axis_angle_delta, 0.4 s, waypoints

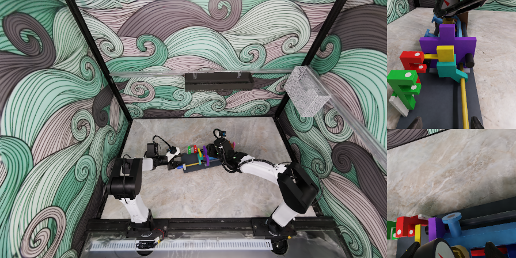R 384 -36 131, 74 30 -61, 7 -93 -37, 62. L 336 142 88, 23 -93 -30, -97 -24 -1, 48. Camera -114 61 905, 64 1 -77, -1 -100 -2

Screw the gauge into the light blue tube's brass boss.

right position: -0.6 0.7 1.3; rotation: -0.15 -0.26 0.95 26.3; gripper: 6.4
left position: 0.0 0.0 0.0; rotation: -0.26 0.86 0.45 0.1; gripper: 4.8
